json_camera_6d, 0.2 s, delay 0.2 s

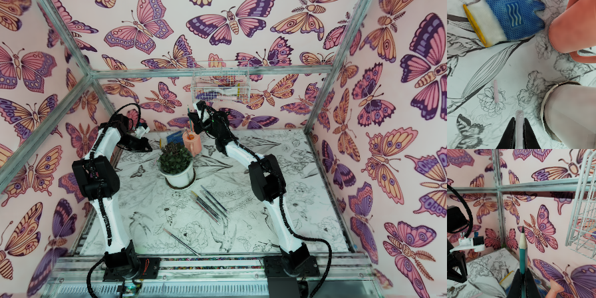R -152 -157 872, -79 -51 33, 61 -62 50, 6. L -377 4 971, 41 32 85, 91 -4 -42, 8. Camera 864, -2 -64 -77
{"right": {"position": [-0.152, -0.157, 0.872], "rotation": [0.052, -0.595, -0.802, 0.607, -0.619, 0.498], "gripper": 0.006}, "left": {"position": [-0.377, 0.004, 0.971], "rotation": [0.101, -0.947, 0.305, 0.907, -0.039, -0.420], "gripper": 0.008}}

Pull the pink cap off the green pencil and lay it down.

{"right": {"position": [-0.171, -0.149, 0.919], "rotation": [0.022, -0.614, -0.789, 0.631, -0.604, 0.487], "gripper": 0.000}, "left": {"position": [-0.375, 0.050, 1.031], "rotation": [0.154, -0.873, 0.463, 0.935, -0.024, -0.355], "gripper": 0.000}}
